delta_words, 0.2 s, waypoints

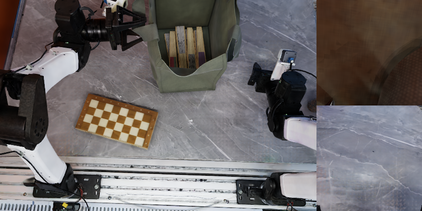R 356 750 371, 14 43 89, 99 -2 -15, 94. L -49 589 410, 100 1 5, 1 -100 5, 67. Camera 817, -1 95 31, 100 1 0

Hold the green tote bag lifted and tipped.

R right 0 L right 4 up 8 away 5 tipaway 1 ccw 1 close 4
